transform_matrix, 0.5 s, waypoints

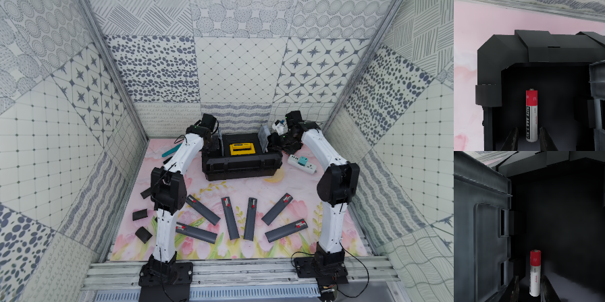R 504 -161 189, 35 50 -79, 9 -86 -51, 18. L 516 135 177, 49 -11 -86, 3 -99 14, 18. Camera -112 91 877, 65 -4 -76, -4 -100 2
right matrix: 0.934 0.086 0.347 0.504 -0.108 -0.858 0.503 -0.161 0.340 -0.507 -0.792 0.189; gripper: 0.018
left matrix: 0.870 0.035 0.491 0.516 0.101 -0.989 -0.109 0.135 0.482 0.144 -0.864 0.177; gripper: 0.018

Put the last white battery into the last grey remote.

right matrix: 0.945 0.055 0.321 0.510 -0.131 -0.839 0.529 -0.155 0.299 -0.542 -0.786 0.171
left matrix: 0.863 0.025 0.505 0.526 0.097 -0.988 -0.117 0.132 0.496 0.150 -0.855 0.170
